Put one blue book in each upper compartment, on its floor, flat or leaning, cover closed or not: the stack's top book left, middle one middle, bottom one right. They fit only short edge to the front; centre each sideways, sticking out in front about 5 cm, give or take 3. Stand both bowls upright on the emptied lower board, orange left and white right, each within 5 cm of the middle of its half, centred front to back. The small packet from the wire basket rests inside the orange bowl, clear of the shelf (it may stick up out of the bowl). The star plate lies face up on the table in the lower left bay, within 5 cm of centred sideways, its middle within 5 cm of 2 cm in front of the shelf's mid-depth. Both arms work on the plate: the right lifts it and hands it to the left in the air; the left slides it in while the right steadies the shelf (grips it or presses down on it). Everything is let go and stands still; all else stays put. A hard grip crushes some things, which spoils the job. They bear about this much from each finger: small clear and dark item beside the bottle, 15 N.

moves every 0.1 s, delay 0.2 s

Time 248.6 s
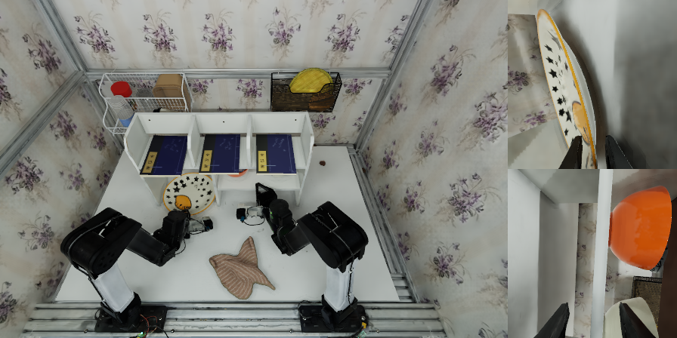C549 R505688388463513592493401511045 L434713377500549587498587451019

R515490463500501501500 L494479462498498501500
R513482464500500501500 L494472468498497501500
R513483468 L492476472497497502500
R511489476497501499500 L490486477495496503500
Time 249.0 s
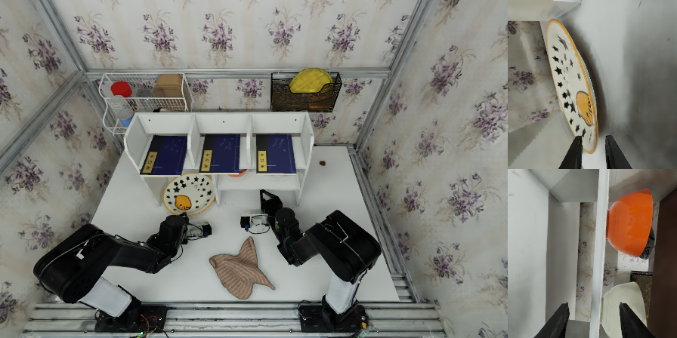C549 R509687379463513592493401511045 L435709370500550587495587450019

R510489476497501499500 L493480480496496501500
R511488474497501499500 L497468482499497499500
R509495480497500499500 L499469488501497498500
R506503489496501499500 L497481493501497499500
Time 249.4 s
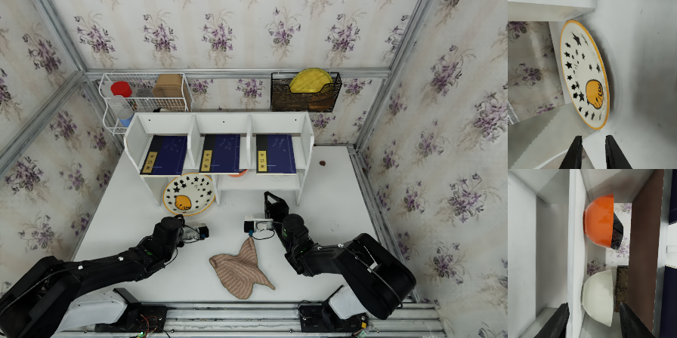C549 R512677371463508592495400507045 L435700363500550587495587450019

R502517497494501497500 L494502495498497501500
R501519498493501497500 L494507495497497502500
R500515499495500498500 L496502497
R500513499496500499500 L496501498
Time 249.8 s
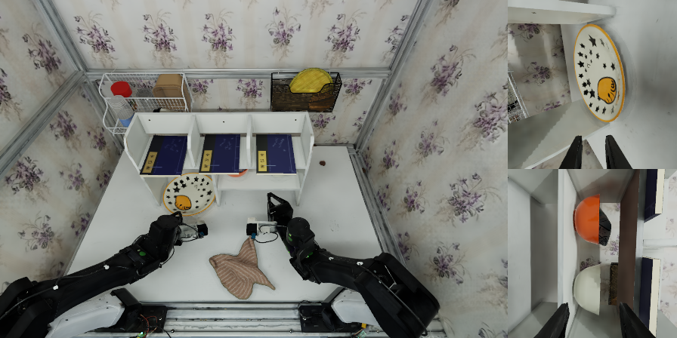C549 R514673366463506593496400505045 L435691361501548588497588452019

R500510499497500499500 L498499499
R500506499 L499498500
hold
hold
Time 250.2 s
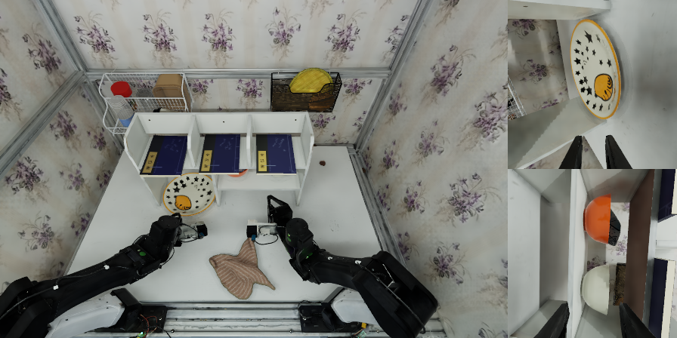C549 R514676365463510592494401509045 L434692360499549587497587451019

hold
hold
hold
hold
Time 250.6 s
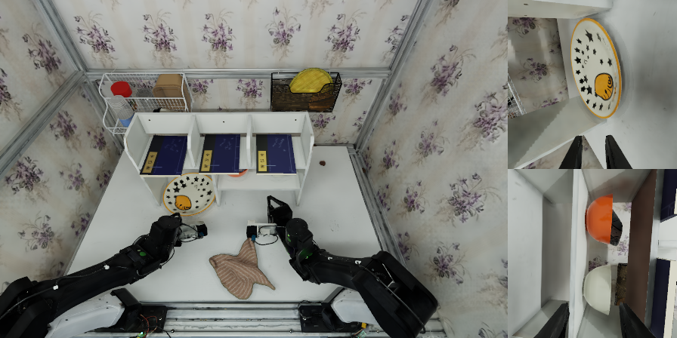C549 R514676365463511592494401509045 L434692360498549587498587451019

hold
hold
hold
hold
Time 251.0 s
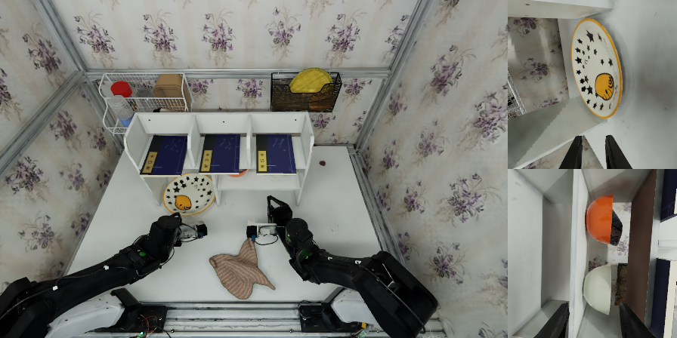C549 R514676365463511592494401509045 L434692360498549587498587451019

hold
hold
hold
hold
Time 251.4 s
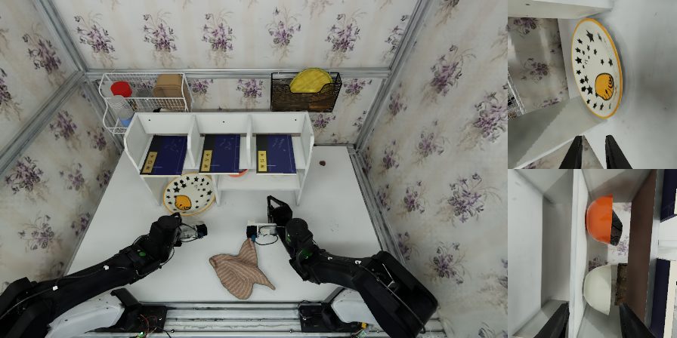C549 R514676365463511592494401509045 L434692360498549587498587451019

done
